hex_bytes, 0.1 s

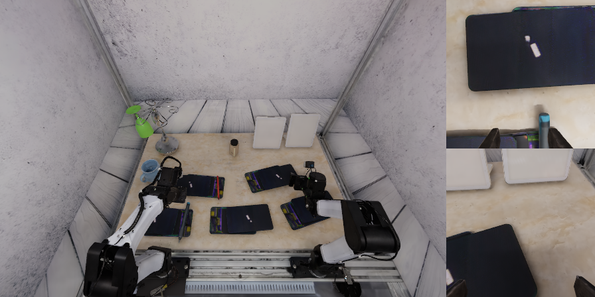R 380 810 511, 9 46 88, 100 0 -10, 91. L -213 789 403, 4 88 47, 99 1 -11, 39. Camera 891, -1 76 65, 100 1 0

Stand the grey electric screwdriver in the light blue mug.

8008008008008008000007AF8357ED7F37888169A6
